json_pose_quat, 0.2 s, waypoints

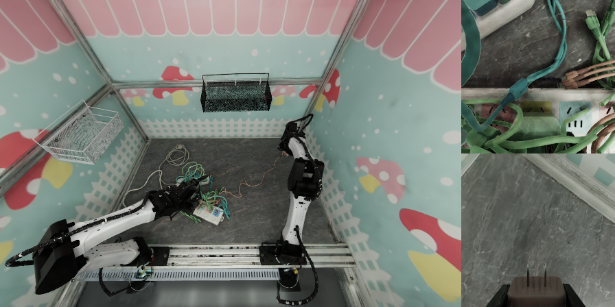R 542 -448 93, 40 -34 -85, -76 -64 -11, 41. L 216 118 70, 39 -17 -91, -41 -91 -1, 40. Camera -58 -76 795, 63 0 -77, -1 -100 0
{"right": {"position": [0.542, -0.448, 0.093], "rotation": [0.066, 0.866, -0.419, 0.266], "gripper": 0.041}, "left": {"position": [0.216, 0.118, 0.070], "rotation": [0.042, 0.955, -0.204, 0.213], "gripper": 0.040}}

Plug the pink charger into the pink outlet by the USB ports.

{"right": {"gripper": 0.000}, "left": {"position": [0.198, 0.134, 0.041], "rotation": [0.015, 0.964, -0.214, 0.159], "gripper": 0.000}}
